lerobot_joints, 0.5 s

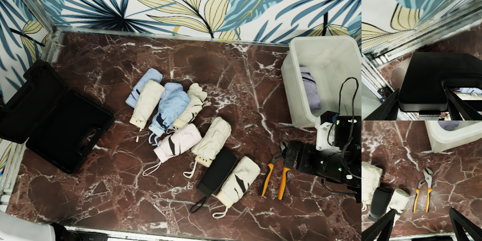R joints 0 74 67 -63 0 8, 282 -305 169, 31 0 -95, -14 -99 -5, 93. L joints 31 107 115 -93 -1 -36, 300 492 221, 4 8 -100, 92 -38 1, 74. Camera 149 4 764, 32 3 -95, 9 -100 0
{"right_j1.pos": 0.0, "right_j2.pos": 74.3, "right_j3.pos": 67.1, "right_j4.pos": -63.5, "right_j5.pos": 0.0, "right_j6.pos": 8.4, "right_grip.pos": 99, "left_j1.pos": 31.2, "left_j2.pos": 106.6, "left_j3.pos": 114.8, "left_j4.pos": -93.1, "left_j5.pos": -1.2, "left_j6.pos": -36.3, "left_grip.pos": 79}

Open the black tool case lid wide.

{"right_j1.pos": 5.2, "right_j2.pos": 69.3, "right_j3.pos": 52.4, "right_j4.pos": -59.8, "right_j5.pos": 3.8, "right_j6.pos": 18.5, "right_grip.pos": 100, "left_j1.pos": 31.3, "left_j2.pos": 106.8, "left_j3.pos": 114.4, "left_j4.pos": -93.1, "left_j5.pos": -1.8, "left_j6.pos": -36.1, "left_grip.pos": 78}
